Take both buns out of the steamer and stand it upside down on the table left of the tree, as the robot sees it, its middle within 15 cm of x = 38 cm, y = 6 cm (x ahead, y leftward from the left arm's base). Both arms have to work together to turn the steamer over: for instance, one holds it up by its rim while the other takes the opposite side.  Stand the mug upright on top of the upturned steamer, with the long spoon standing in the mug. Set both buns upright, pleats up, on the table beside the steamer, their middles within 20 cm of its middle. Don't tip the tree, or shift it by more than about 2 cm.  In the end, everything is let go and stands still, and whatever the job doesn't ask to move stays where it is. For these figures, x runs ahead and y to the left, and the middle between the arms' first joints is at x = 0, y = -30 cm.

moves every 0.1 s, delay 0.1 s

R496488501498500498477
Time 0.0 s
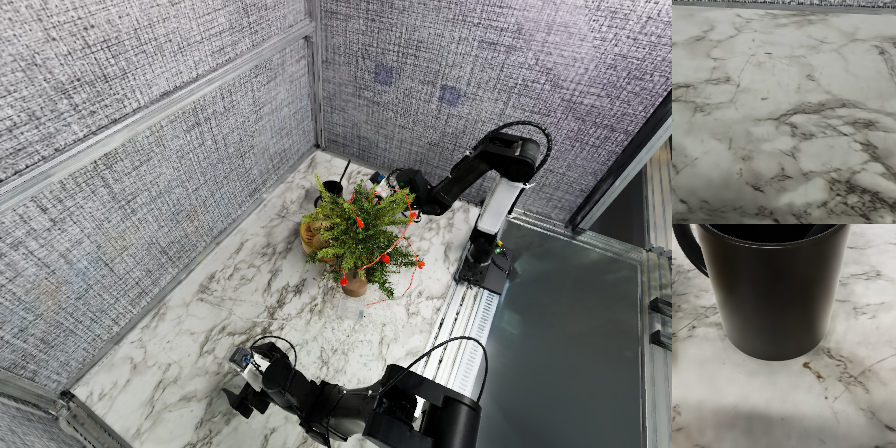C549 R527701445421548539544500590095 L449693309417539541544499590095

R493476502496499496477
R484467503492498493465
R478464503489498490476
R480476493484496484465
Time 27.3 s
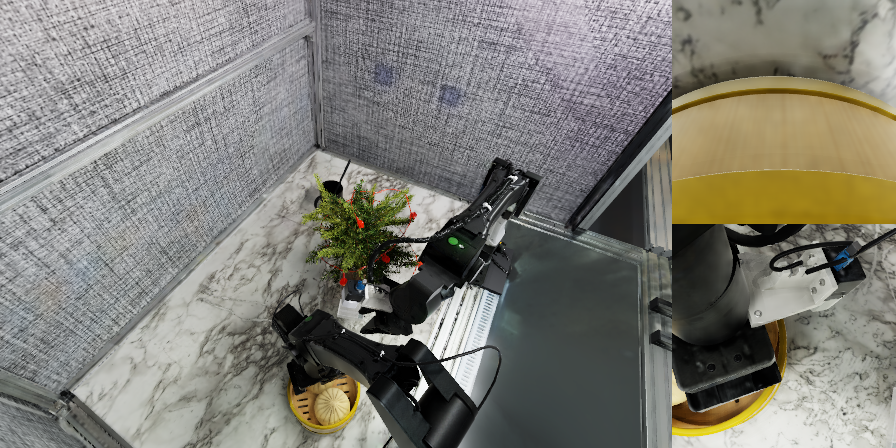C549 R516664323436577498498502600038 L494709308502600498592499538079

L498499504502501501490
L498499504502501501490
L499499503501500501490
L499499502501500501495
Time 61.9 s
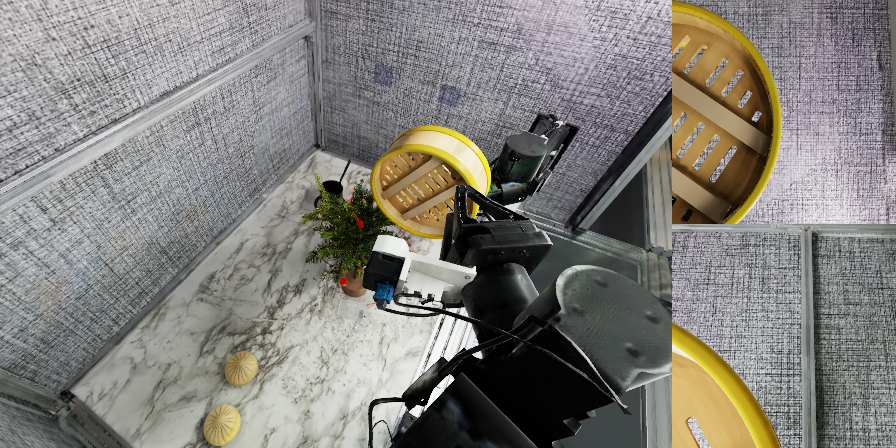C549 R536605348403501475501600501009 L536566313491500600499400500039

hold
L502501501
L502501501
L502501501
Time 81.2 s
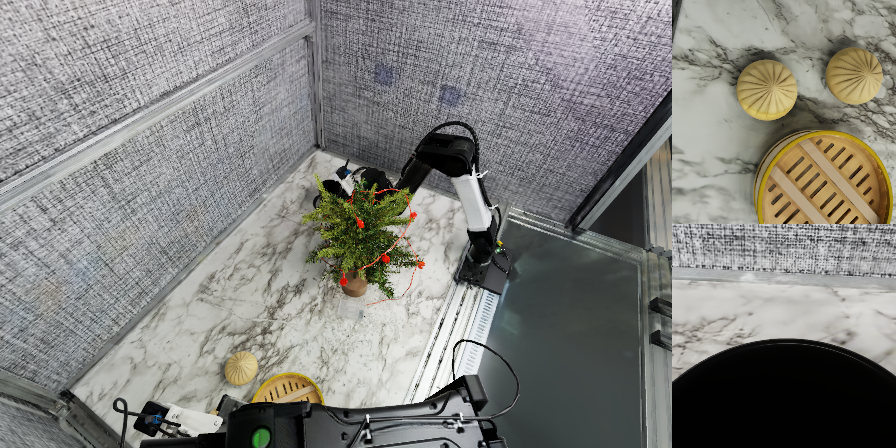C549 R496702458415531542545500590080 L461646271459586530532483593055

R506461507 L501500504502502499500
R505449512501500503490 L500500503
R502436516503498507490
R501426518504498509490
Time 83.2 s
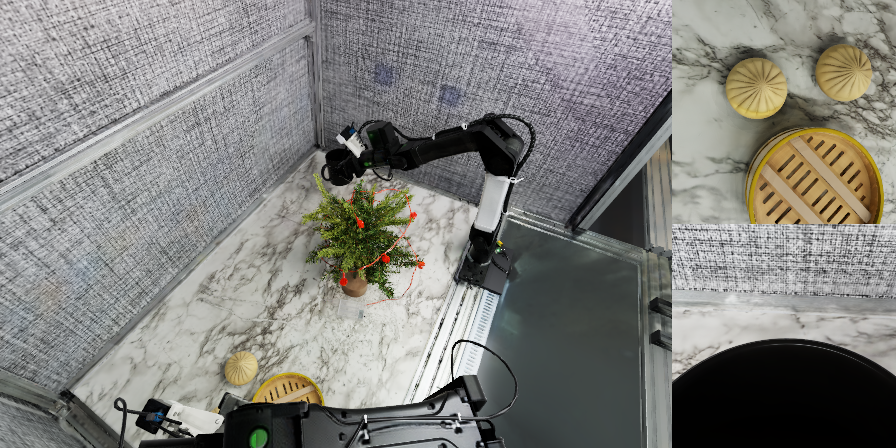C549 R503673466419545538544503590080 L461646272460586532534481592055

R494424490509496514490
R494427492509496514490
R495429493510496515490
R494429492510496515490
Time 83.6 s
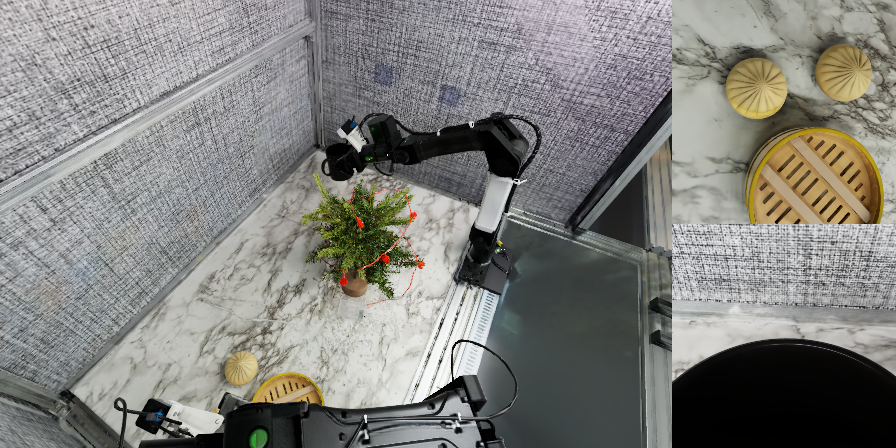C549 R504668465419545538544503590080 L461646272460586532534481592055

R494428489509496514490
R494425488509496515490
R494426489510496516490
R494427489510496516490
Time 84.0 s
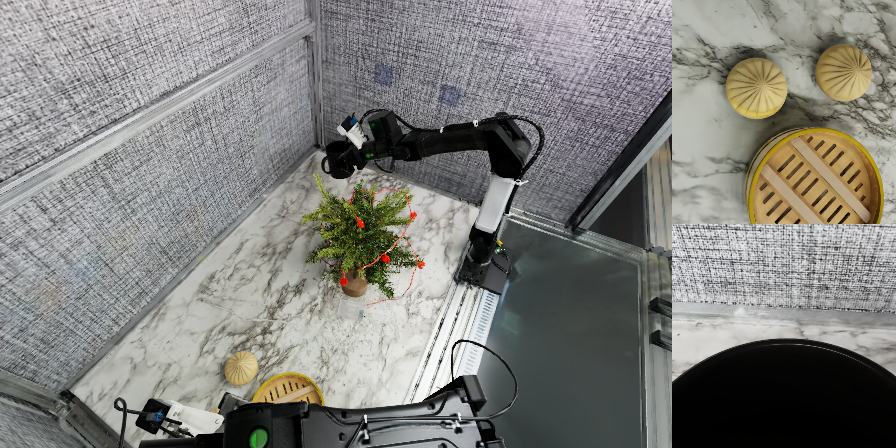C549 R504665464419546537543503590080 L461646272460586532534481592055

R495429490510496516490
R494431489510496515490
R495430489510496515490
R495428489510496516490
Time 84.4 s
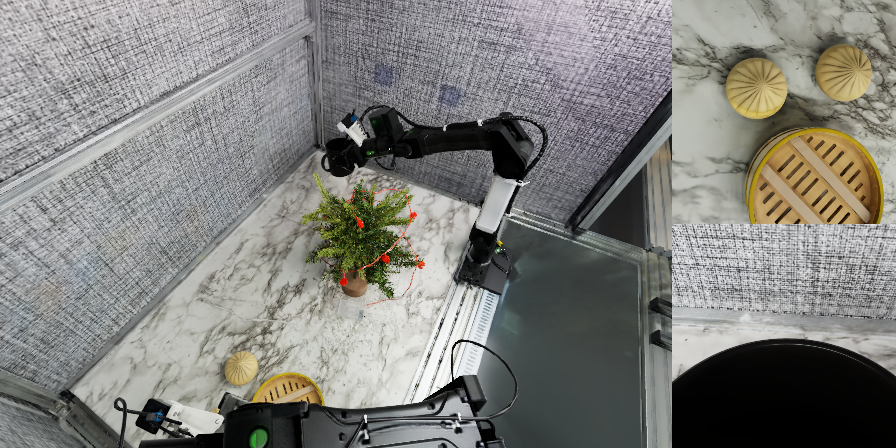C549 R504662463419546536542503591080 L461646272460586532534481592055

R495427490510497516490
R496429490510497516490
R495432491510497516490
R496436493510497516490
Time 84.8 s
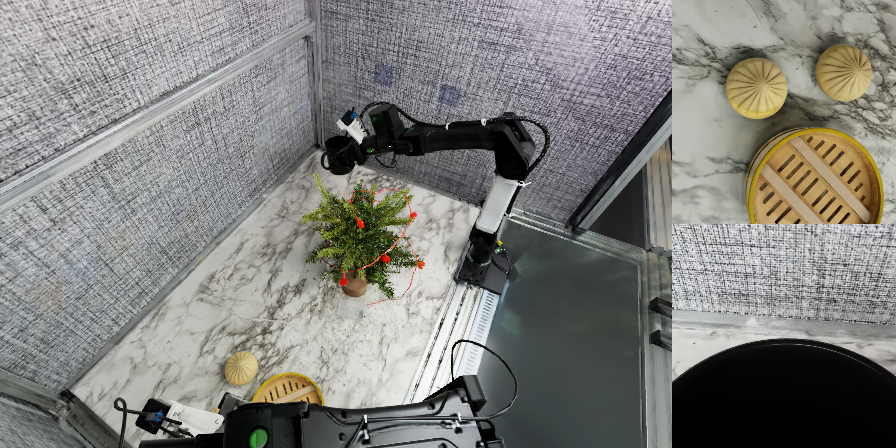C549 R503659461418545536541503591080 L461646272460586532534481592055

R496438494510498516490
R496438494510498516490
R496438494510498516490
R496441495509498515490
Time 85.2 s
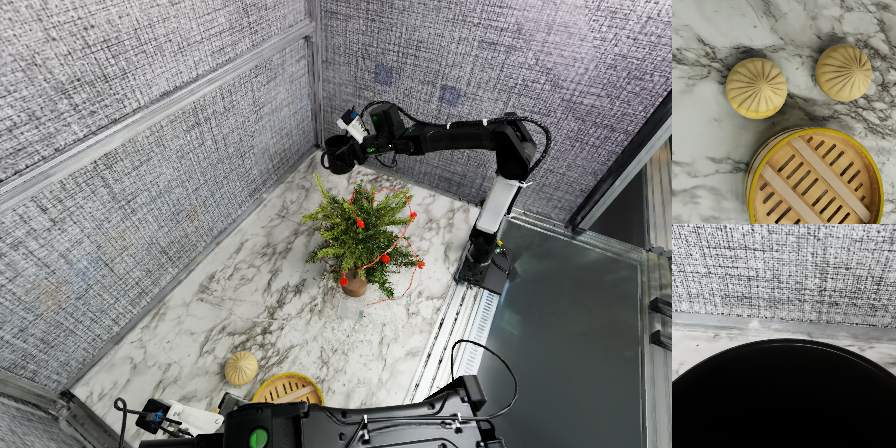C549 R503657461418544536541502591080 L461646272460586532534481592055

R497451498508498513490
R497469500506499509490
R497489501503499505490
R498504501
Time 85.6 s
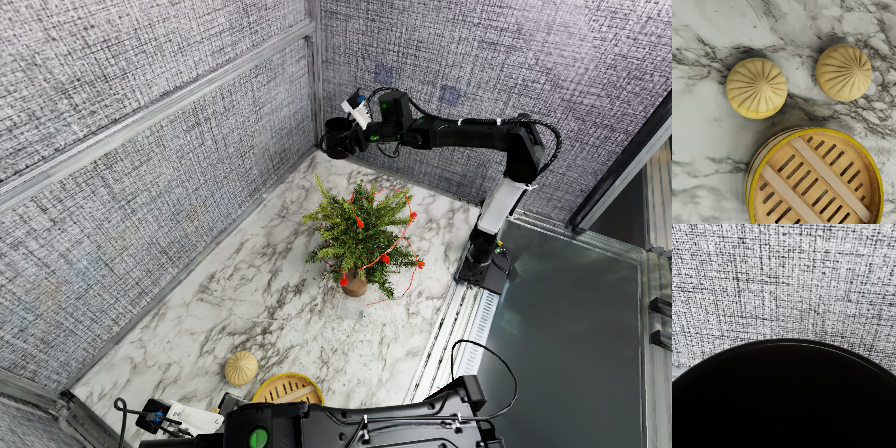C549 R503642460412530538539500592080 L461646272460586532534481592055

R498509501
R499510501
R499511501
R500512501498500497490
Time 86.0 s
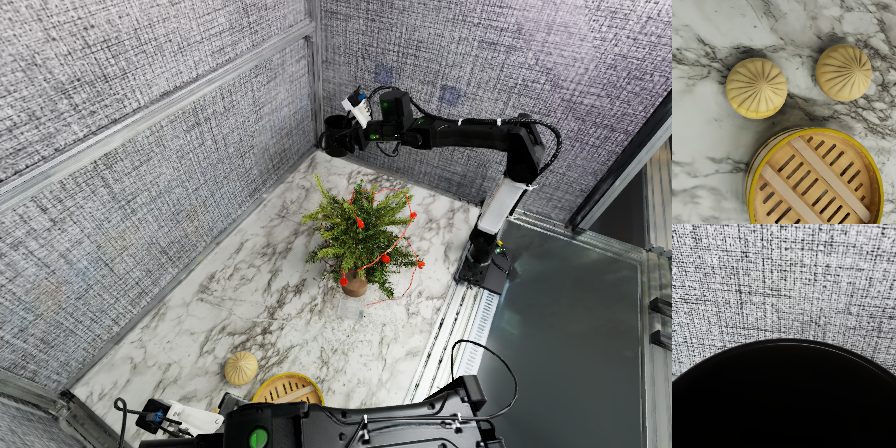C549 R502640460412528537539500592080 L461646272460586532534481592055

R500512501498501497490
R500511501498501497490
R500511501498501497490
R500510501
R501508501
R501504500
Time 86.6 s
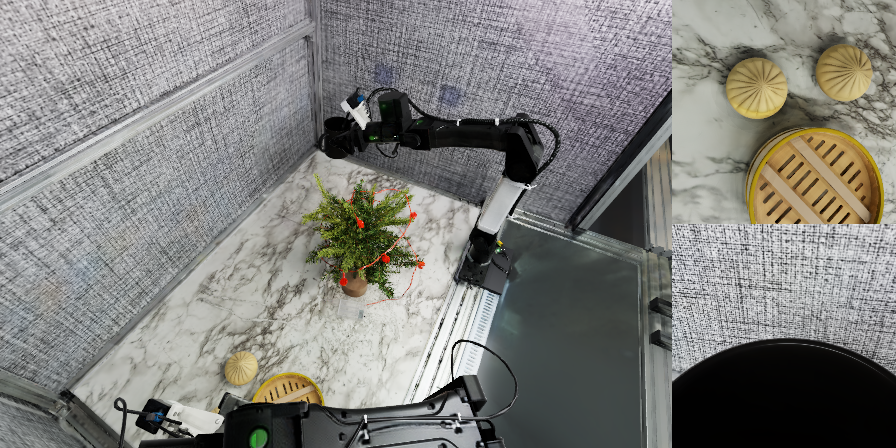C549 R502642460412529537539500592080 L461646272460586532534481592055

R501502500
hold
hold
hold
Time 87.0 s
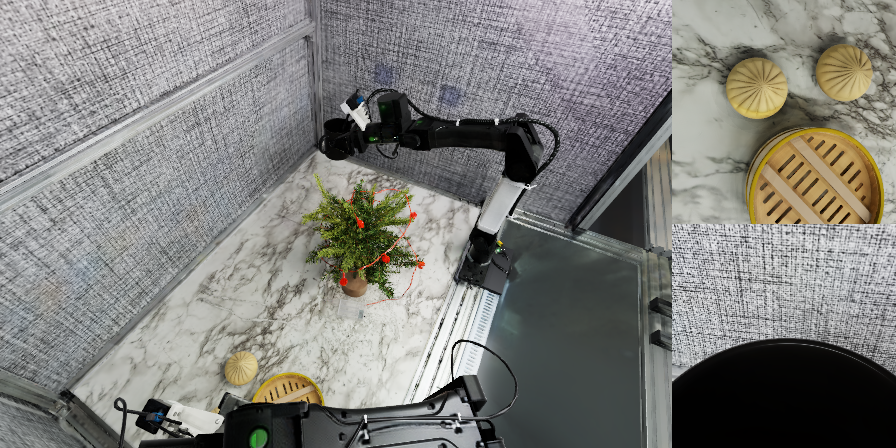C549 R502643460412531537539501592080 L461646272460586532534481592055

hold
R500498500
R500498500
R500498501
R501480491501499502490
R502463482502497502490
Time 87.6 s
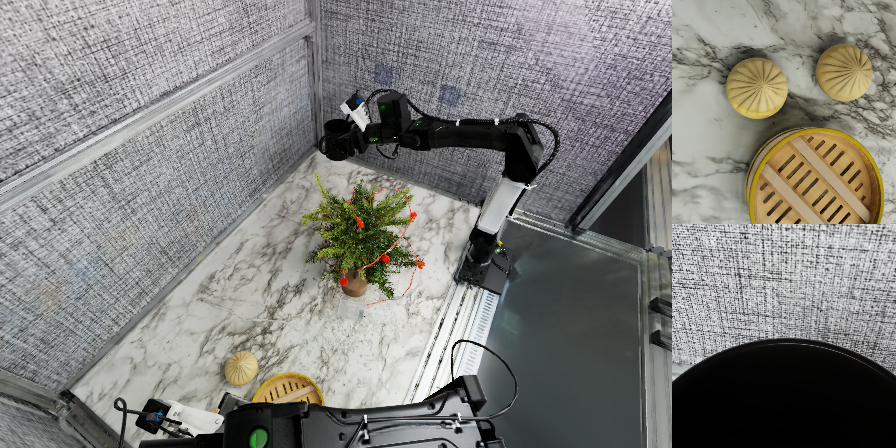C549 R502644459413532537539501592080 L461646272460586532534481592055

R505443470502496503490
R509422463504495505490
R512430471504497506490
R517432470504497506490
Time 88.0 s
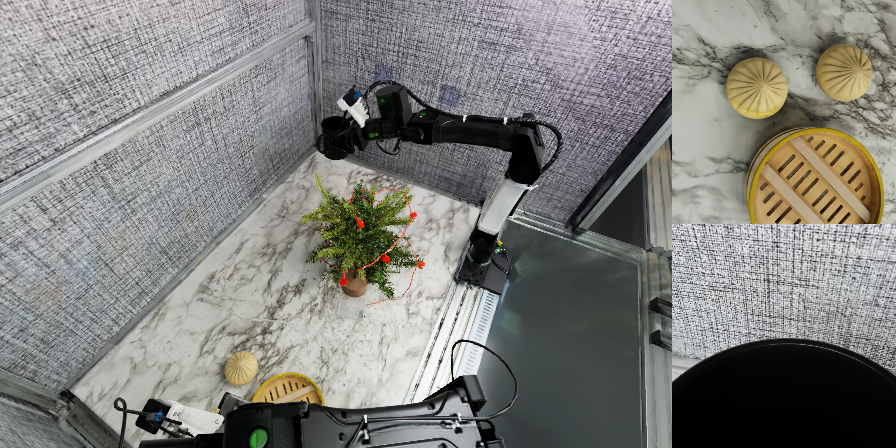C549 R501634451411533532534500594080 L461646272460586532534481592055

R520440468503498503490
R521443461502497501490
R523439453502495502490
R529437451501494503490
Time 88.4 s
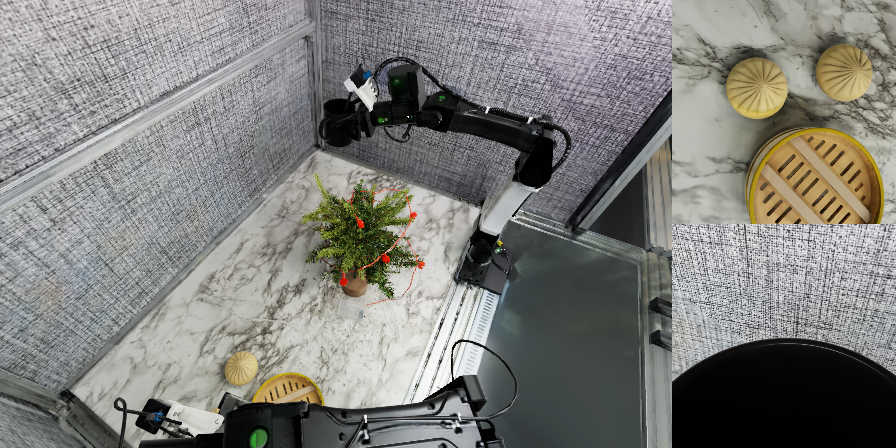C549 R503617440409529529530498595080 L461646272460586532534481592055

R533438451501495504490
R535444452500495503490
R534453452500494502490
R532464457499494500490
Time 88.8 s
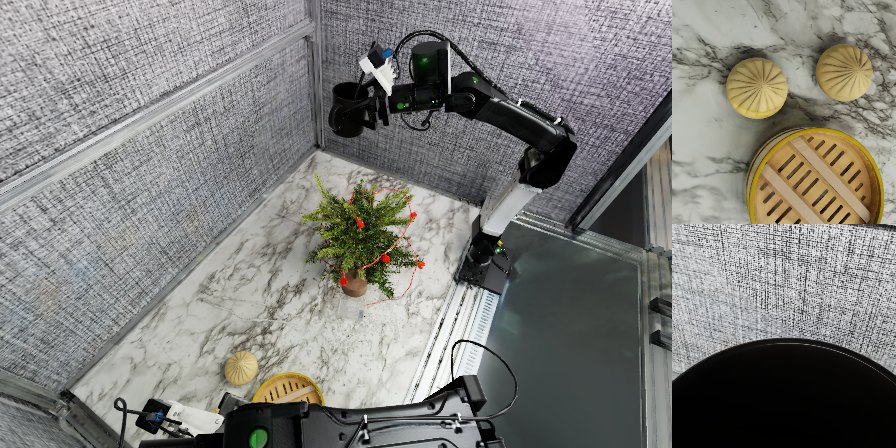C549 R510598423405524521521497598080 L461646272460586532534481592055

R530473463499495499490
R527479469499496499490
R525481469499495500490
R525481467498494500490
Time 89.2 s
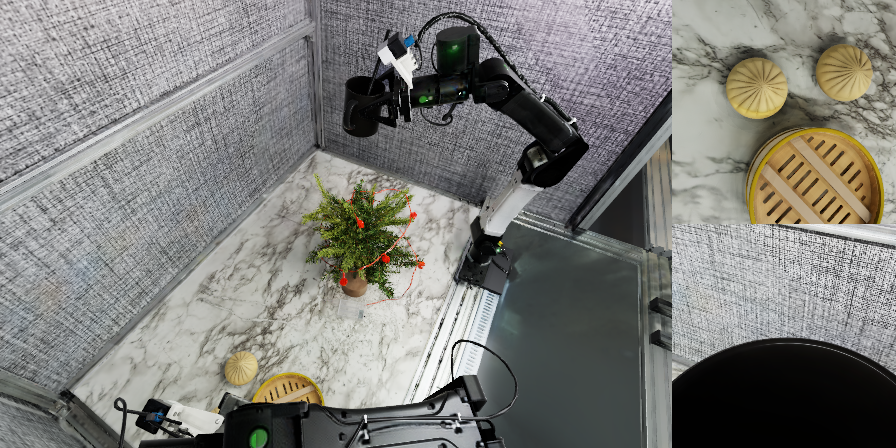C549 R516589409404524512511498599080 L461646272460586532534481592055

R524480467498494501490
R522480465498493502490
R517485464498493501490
R513490465498493500490
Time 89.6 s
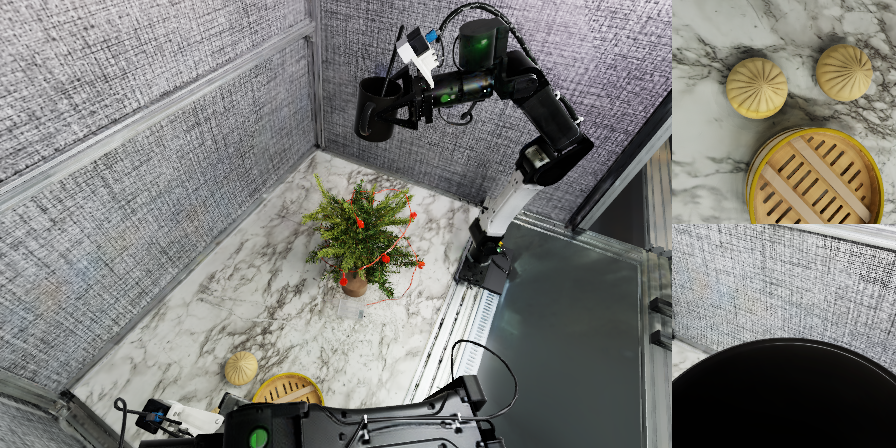C549 R522583395403523501500499600080 L461646272460586532534481592055

R508494464498493499490
R502497464498493499490
R499500464498493498490
R497501464498493498490
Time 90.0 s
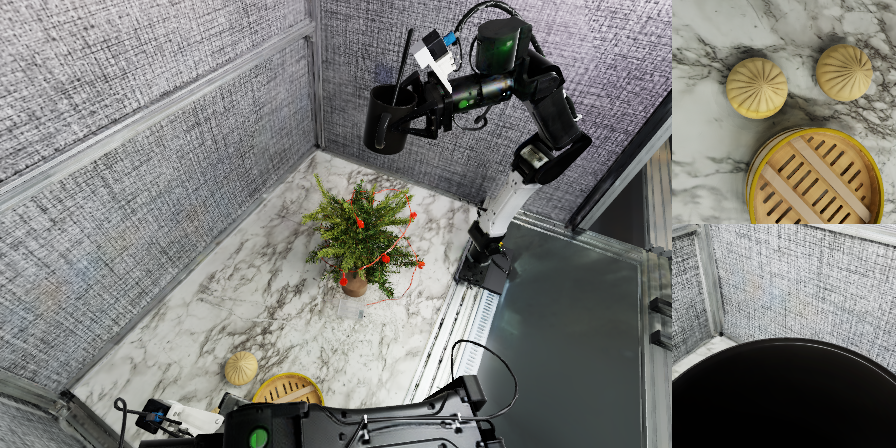C549 R525581381403523488488500599080 L461646272460586532534481592055

R497501463498494499490
R498500464497495500490
R497501463497495500490
R494500464497496500490
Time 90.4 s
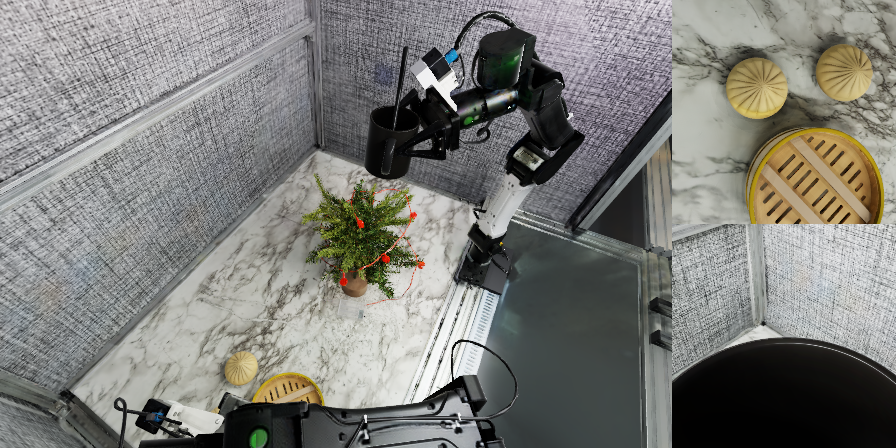C549 R525583366406526477477501597080 L461646272460586532534481592055

R492499465496497501490
R489501465496498501490
R488503466496499501490
R486502467495500502490
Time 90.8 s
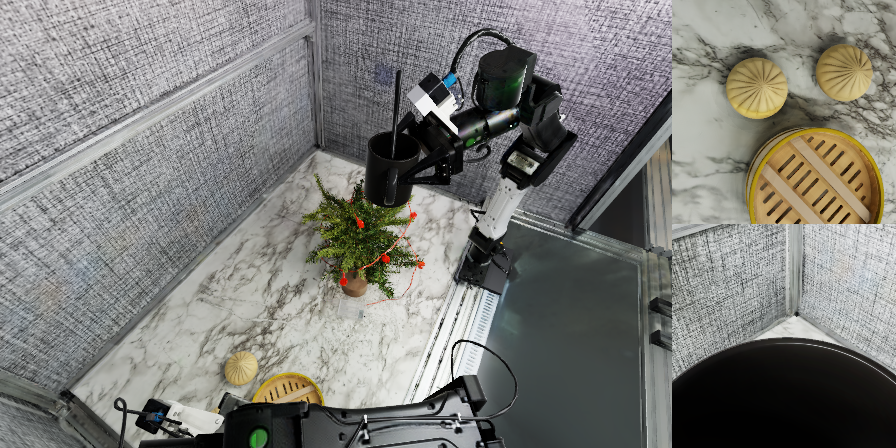C549 R524587353409529470470502595080 L461646272460586532534481592055

R484504467495501502490
R483505467495502502490
R483507468496502501490
R481512468496503501490
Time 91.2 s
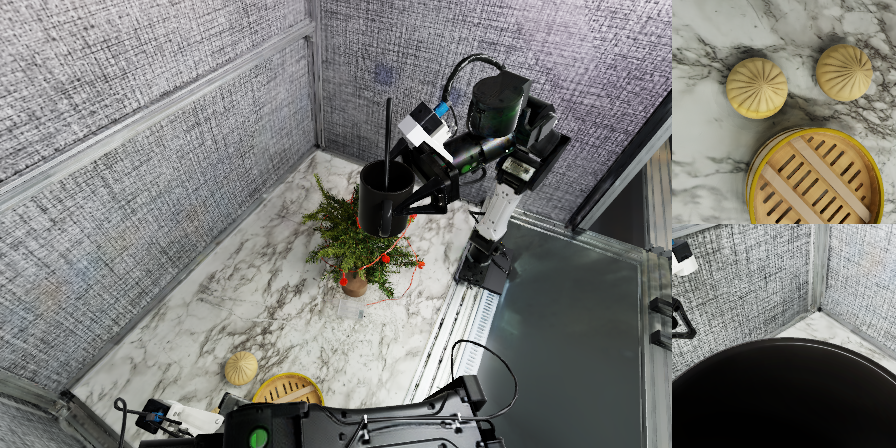C549 R521591342411531467467504594080 L461646272460586532534481592055

R480514469497503501490
R481511472496504502490
R481514472497504502490
R480519470497504502490
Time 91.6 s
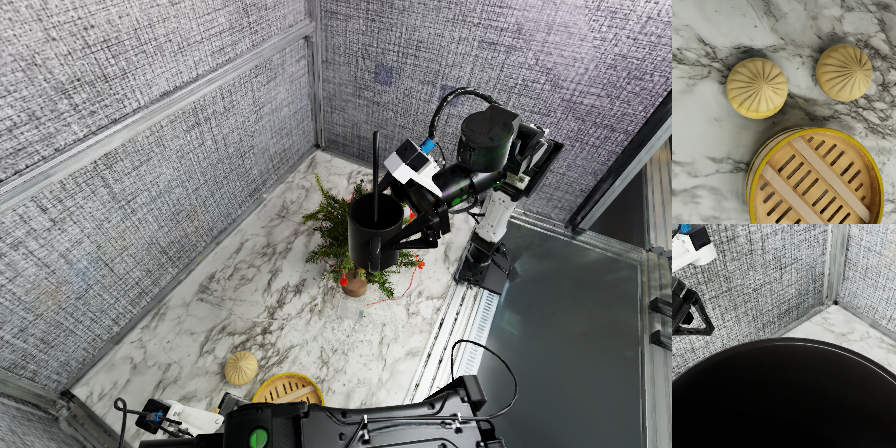C549 R516598329412533467466505594080 L461646272460586532534481592055

R479521471498505501490
R479524471499505501490
R478524472499506502490
R480521475498506503490
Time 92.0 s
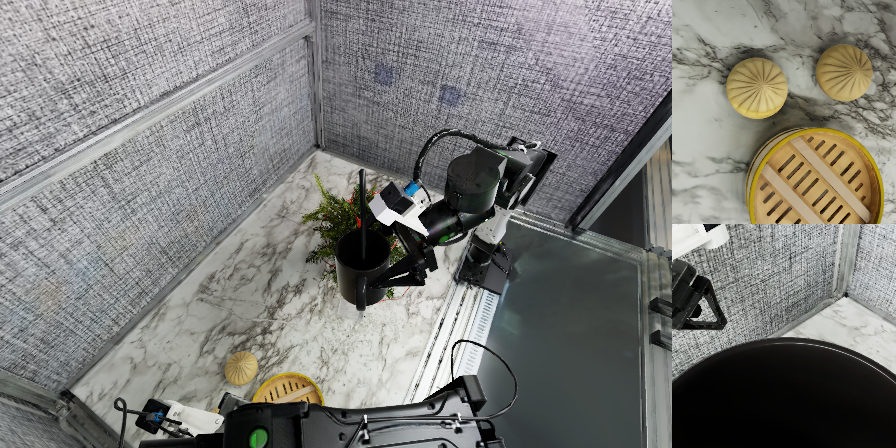C549 R511607318412535468467504594080 L461646272460586532534481592055

R480521476498506503490
R479523477498506503490
R478525478499506503490
R479528479499506502490
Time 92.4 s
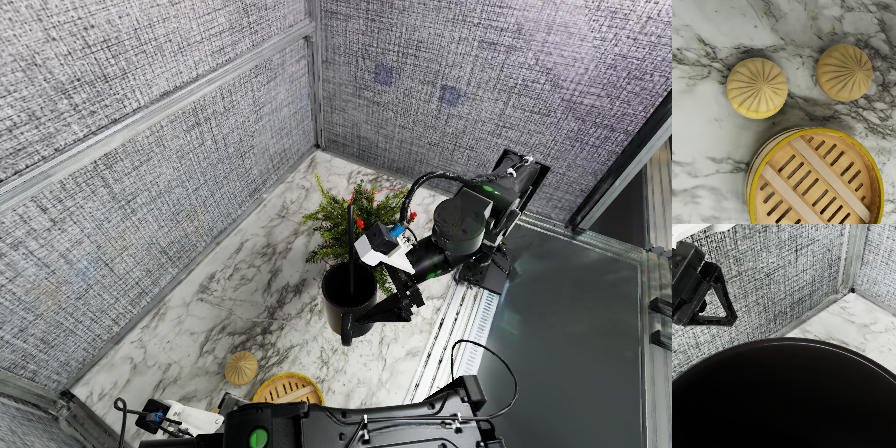C549 R506616309411535470469503595080 L461646272460586532534481592055

R479531479500507502490
R480530480500507503490
R480532481500507503490
R480532483500507503490
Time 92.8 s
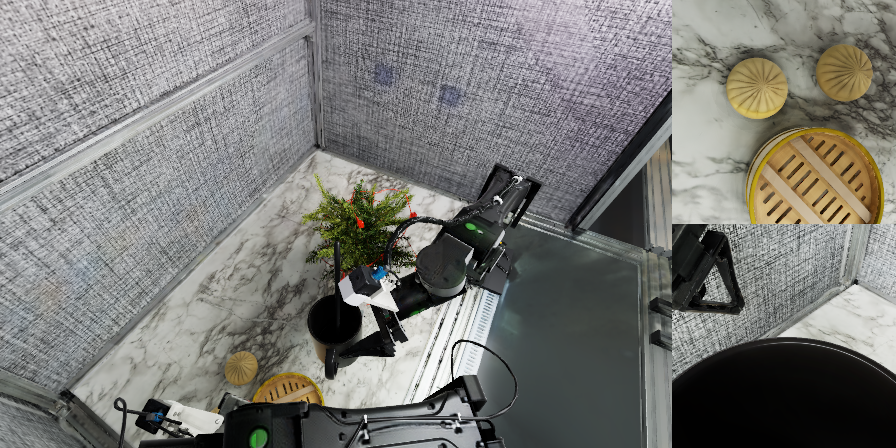C549 R502626302411536473472502596080 L461646272460586532534481592055

R480530485499507503490
R479532487499507503490
R480533487499507504490
R480533488499507504490
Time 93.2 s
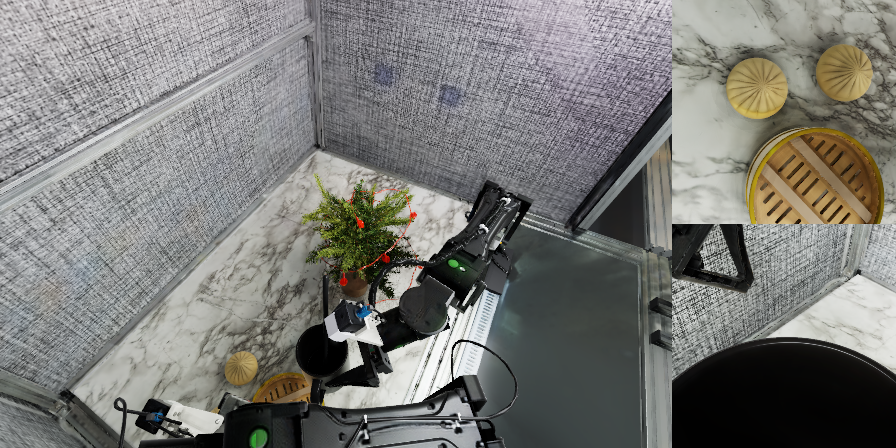C549 R496639295410536477475500597080 L461646272460586532534481592055

R480535489500507504490
R480536490500507503490
R480535492500507503490
R478534495499507504490
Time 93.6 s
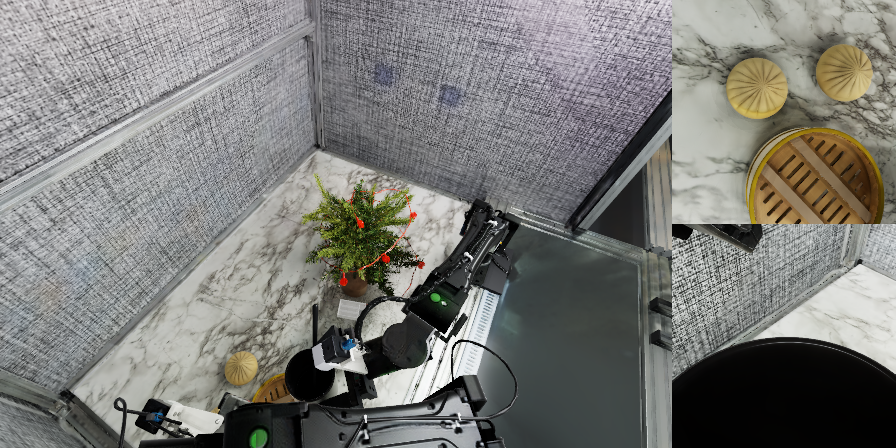C549 R491652290409536480478498598080 L461646272460586532534481592055

R477529498498507504490
R477522500497507505490
R481511503497506505490
R482505505496506505490
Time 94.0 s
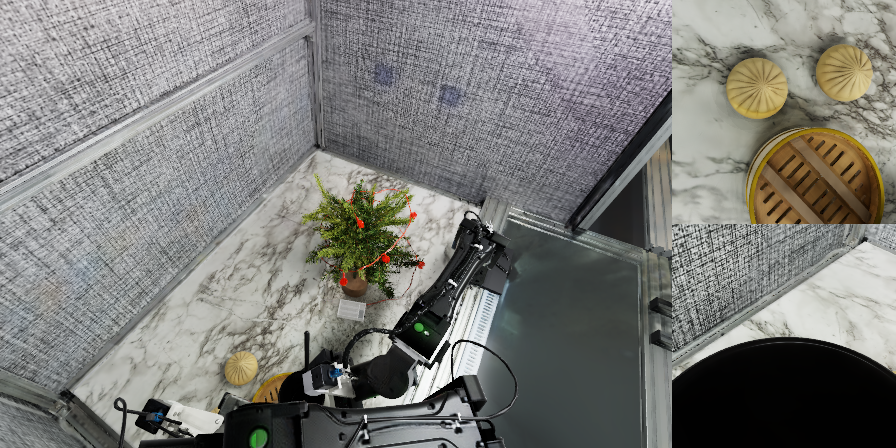C549 R487667287409537483480496598080 L461646272460586532534481592055

R481500508496506506490
R479498510496506506490
R479500511497506505490
R481502512498506504490
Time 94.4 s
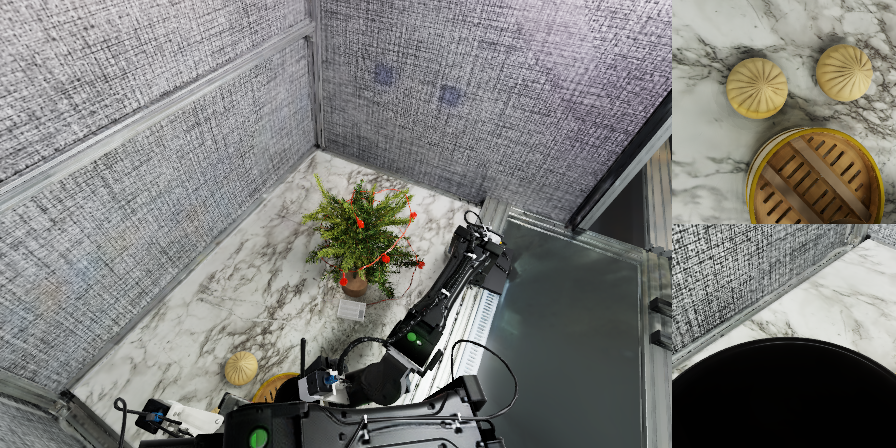C549 R485671286408535483481497598080 L461646272460586532534481592055

R484501510498505503490
R486498509498504504490
R486496508498504504490
R486497508498504504490
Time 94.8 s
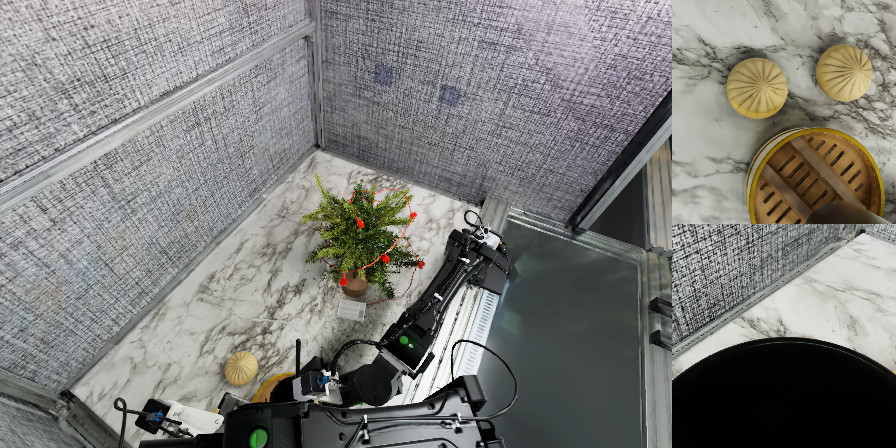C549 R482674287408535484482497598080 L461646272460586532534481592055

R486500508499504503490
R488499508499504503490
R489496508499504503490
R491491507499503503490
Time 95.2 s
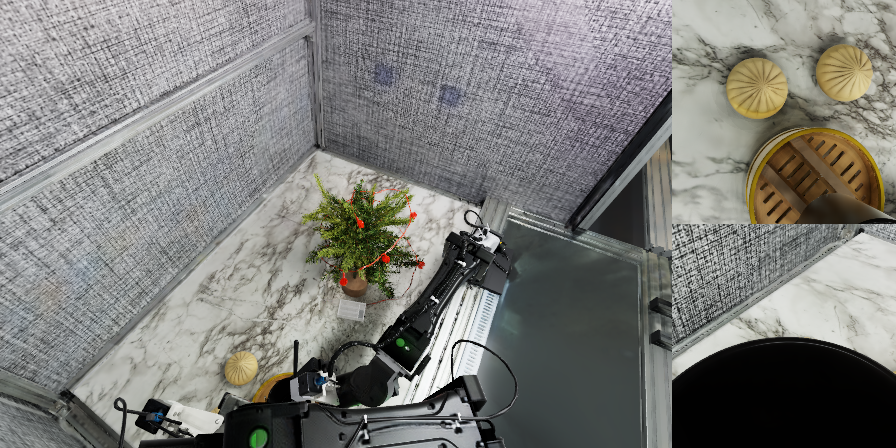C549 R481676287407535485483498598080 L461646272460586532534481592055

R491489507499503503490
R491490507499503503490
R491490507499503503490
R492492507499503503490
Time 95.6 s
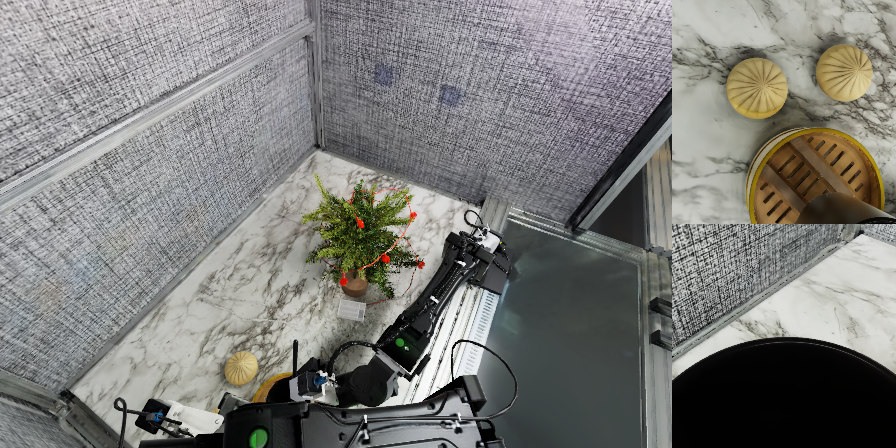C549 R480675287407534485483498599080 L461646272460586532534481592055

R494496506500503502490
R497499504
hold
R502501499
